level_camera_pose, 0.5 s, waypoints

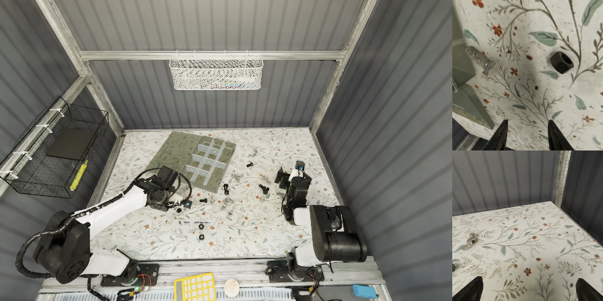R 293 763 501, 22 26 94, 97 4 -23, 94. L -259 806 392, -8 93 36, -27 33 -90, 42. Camera 874, 0 77 63, 100 1 0
R573691375522526594597504477094 L435701348492593536473533410042

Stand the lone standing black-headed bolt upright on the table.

L447703340482596520423499436041
